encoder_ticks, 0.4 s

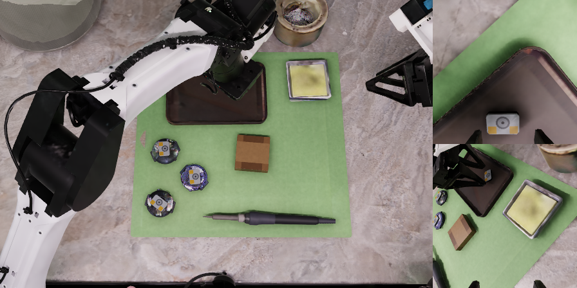R joints -11 105 72 -55 -51 -43, 350 -239 124, 17 76 -62, 60 -58 -54, 39. L joints -38 135 110 -52 0 1, 397 -15 31, 18 -14 -97, -64 -77 -1, 42. Camera 0 5 859, 32 1 -95, 0 -100 -1
1926,3244,2866,1417,1463,1556,39,1618,3585,3296,1461,2048,2060,42

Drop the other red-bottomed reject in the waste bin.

1926,3244,2866,1417,1463,1556,40,1623,3607,3297,1470,2051,2063,42
